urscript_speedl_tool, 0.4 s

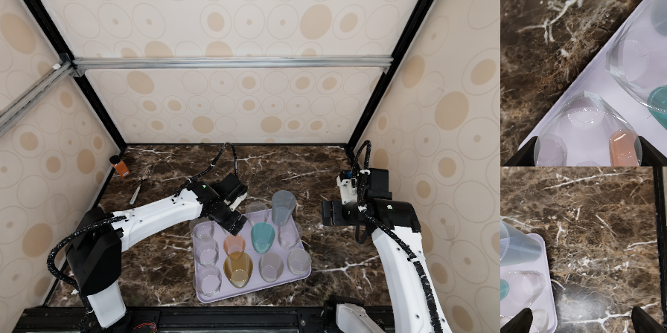R 269 596 322, -2 87 49, 100 0 2, 93. L -68 711 352, 17 96 23, 80 -1 -60, 92. Camera 798, 0 77 64, 100 -1 0

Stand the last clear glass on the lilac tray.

speedl(in_tool([0.001, 0.001, 0.000, 0.00, 0.00, 0.00]), a=5) # right
rq_move(0) # right
speedl(in_tool([-0.009, -0.004, -0.057, 0.01, -0.07, 0.00]), a=5) # left
rq_move(0) # left
